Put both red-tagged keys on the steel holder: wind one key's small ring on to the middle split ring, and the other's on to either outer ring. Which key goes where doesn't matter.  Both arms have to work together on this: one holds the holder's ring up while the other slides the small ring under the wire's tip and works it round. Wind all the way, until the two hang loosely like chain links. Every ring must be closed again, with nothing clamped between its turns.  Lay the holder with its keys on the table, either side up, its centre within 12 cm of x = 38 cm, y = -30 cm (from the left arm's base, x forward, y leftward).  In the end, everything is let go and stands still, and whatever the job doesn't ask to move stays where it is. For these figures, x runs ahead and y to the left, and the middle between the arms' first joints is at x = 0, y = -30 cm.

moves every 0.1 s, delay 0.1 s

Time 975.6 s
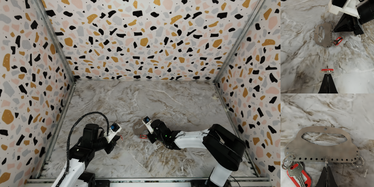C550 R515716358456568558577494564003 L475693334563558551564498423002

R487475507519501526500
R487475508522501525500
R487477509522501523500
R488480508521501521500
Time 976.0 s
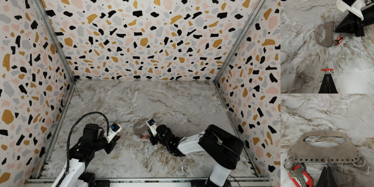C550 R516716358447550568578499562003 L475693334563558551564498423002

R491488504516500516500
R494497501511499510500
R495497500507499507500
R495497500505499505500
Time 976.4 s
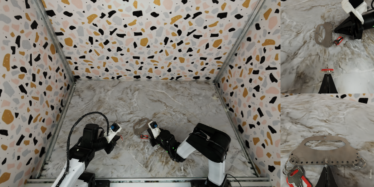C550 R515716358443540572579500562003 L475693334563558551564498423002

R495497499503499503500
R495497500503499503500
R495497500503499502500
R495497499503499502500
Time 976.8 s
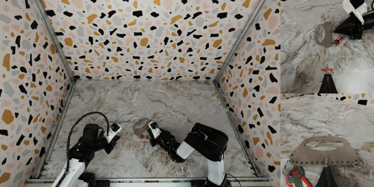C550 R515716358443539573579500562003 L475693334563558551564498423002

R496497499502499502500
R496497500
R498497501
R498497501
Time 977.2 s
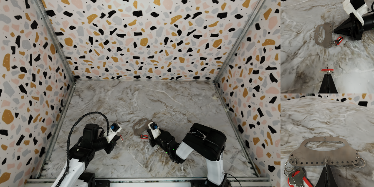C550 R515716358443537573578500562003 L475693334563558551564498423002

R498497501
R498497501
R498497500
R499497500
R498497501
R499498501
R499498501
R499498501
R499498501
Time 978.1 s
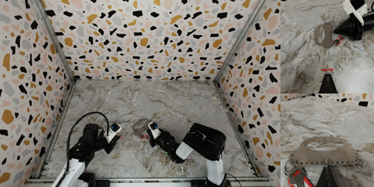C550 R514716358442537573578500562003 L475693334563558551564498423002

R499498501
R499498501
R500498501
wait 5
R500500501
R500500501500500500508
R500500500500500500508
R500502500500500500506
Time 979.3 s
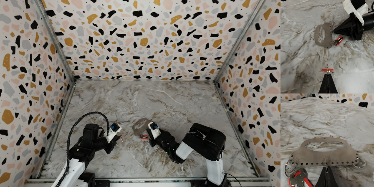C550 R514716358442536573578500563009 L475693334563558551564498423002

R501504499499500499500
R502509498496500496500
R504513497494500494500
R506517495489500489500
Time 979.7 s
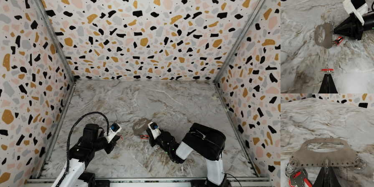C550 R514717358442538572578500563010 L475693334563558551564498423002

R508518493485500486500
R509515491480500483500
R513517488476500480500
R514516487473501478500
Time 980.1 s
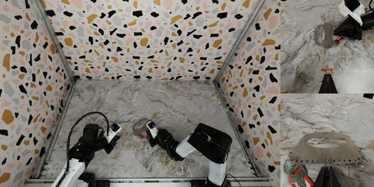C550 R514718357446551567577498564010 L475693334563558551564498423002

R516514485472501477500
R517513484471501477500
R519511482470501477500
R520509482470502477500
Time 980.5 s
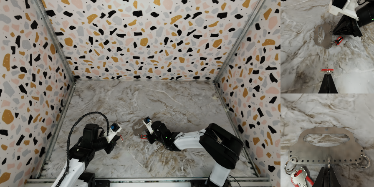C550 R513717358456572554576499564010 L475693334563558551564498423002

R520506481470502476500
R521507479470502476500
R523512477469502474500
R526516475468502473500
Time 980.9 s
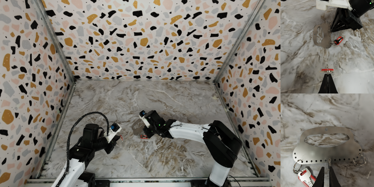C550 R511713359468586539576500564010 L475693334563558551564498423002

R527514475468502473500
R525510477470502475500
R524507478472502477500
R522507479476501480500
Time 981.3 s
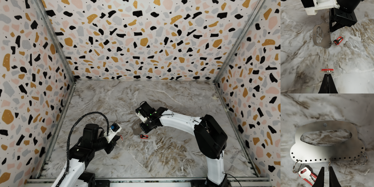C550 R511713360485597518577500564010 L475693334563558551564498423002

R520506481479501482500
R518505483483501486500
R516505485487501489500
R518505484489501490500
